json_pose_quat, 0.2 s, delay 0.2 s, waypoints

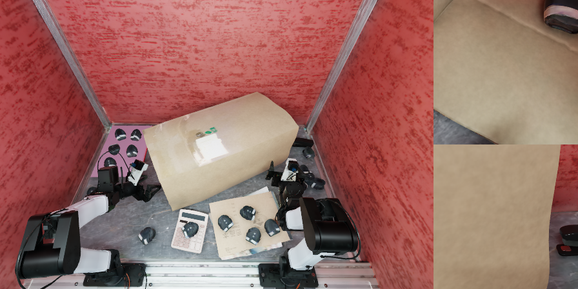R 375 -333 142, 99 -13 -5, -13 -99 -2, 91. L 325 225 82, 59 -61 -54, -61 -77 20, 89. Camera -122 -45 878, 64 -1 -77, 0 -100 1
{"right": {"position": [0.375, -0.333, 0.142], "rotation": [0.036, 0.721, -0.054, 0.690], "gripper": 0.091}, "left": {"position": [0.325, 0.225, 0.082], "rotation": [0.240, 0.843, -0.242, 0.416], "gripper": 0.089}}

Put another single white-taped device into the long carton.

{"left": {"position": [0.269, 0.357, 0.085], "rotation": [0.034, 0.914, 0.053, 0.400], "gripper": 0.091}}
